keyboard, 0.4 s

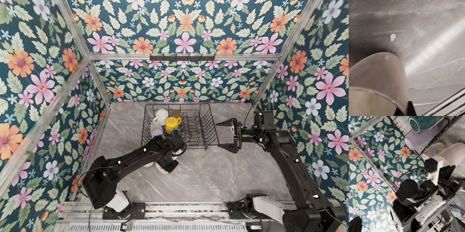R 205 588 372, -89 37 25, 14 76 -64, 95. L -28 794 303, 9 100 2, 73 -5 -68, 6. Camera 899, 0 77 63, 100 0 0

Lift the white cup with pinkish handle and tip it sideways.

L> d22 r56 s10 i8 e1 l24 x6
